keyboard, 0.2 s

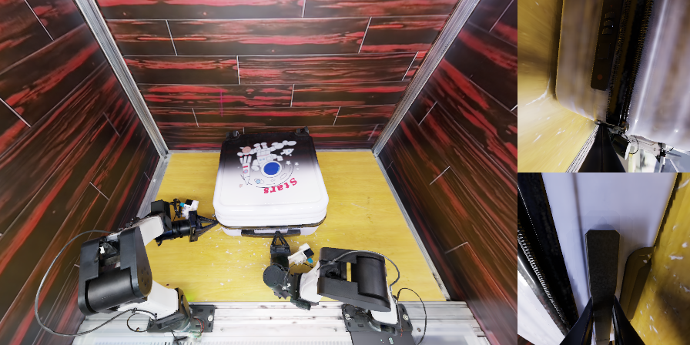R 65 728 288, -2 11 99, 1 99 -11, 23. L -169 692 323, 88 33 33, 29 -94 18, 0. Camera 797, -1 78 63, 100 1 0

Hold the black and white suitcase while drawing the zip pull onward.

R> x23 L> a1 r1 w9 e3
